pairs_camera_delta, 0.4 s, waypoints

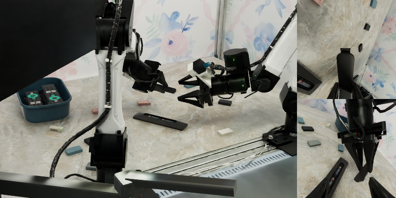R 105 -27 1351, -95 12 28, 8 -80 59, 60. L 45 -37 1415, 63 41 66, 42 -89 15, 16. Camera 639, 1 -92 -40

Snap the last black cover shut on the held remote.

R: position x=+6 y=+30 z=+4 rotation rx=-18.0 ry=+16.5 rz=-0.5 grip=+1 | L: position x=+5 y=+24 z=+4 rotation rx=-18.1 ry=-13.4 rz=+11.3 grip=-6
